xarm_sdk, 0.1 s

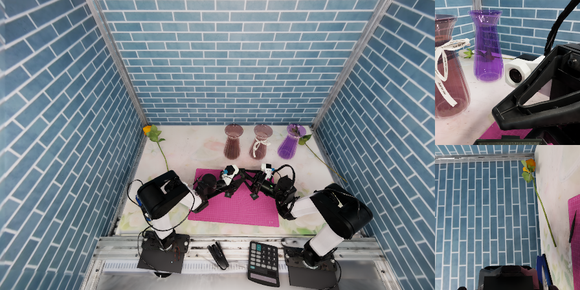R 283 -20 158, 47 88 -2, -3 -1 -100, 55. L 281 -7 156, 57 -82 -4, -82 -57 1, 35. Camera -149 59 887, 63 7 -77, 10 -99 0
right.set_servo_cartesian([282.7, -20.1, 157.8, -91.1, 1.2, -28.3])
right.set_gripper_position(506)
left.set_servo_cartesian([280.8, -7.4, 155.7, 165.2, -87.8, -40.5])
left.set_gripper_position(324)

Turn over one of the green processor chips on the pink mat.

right.set_servo_cartesian([282.6, -20.1, 158.0, -91.2, 1.2, -28.3])
right.set_gripper_position(513)
left.set_servo_cartesian([278.3, -4.0, 154.8, 167.2, -87.6, -42.5])
left.set_gripper_position(0)
